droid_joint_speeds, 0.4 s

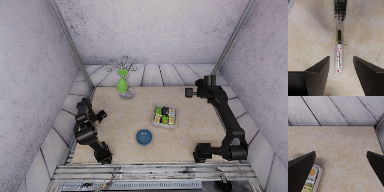R joints 1 70 73 -44 0 1, 350 -298 271, 75 1 -66, 1 -100 0, 86. L joints 26 87 55 -59 0 -15, 218 410 57, -1 -1 -100, 65 -76 0, 39. Camera -216 62 878, 66 -1 -75, -1 -100 0

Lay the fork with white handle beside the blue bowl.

[0.00, 0.00, 0.00, 0.00, 0.00, 0.00, 0.00, 0.00, 0.07, -0.20, 0.27, 0.00, 0.00, 0.54]
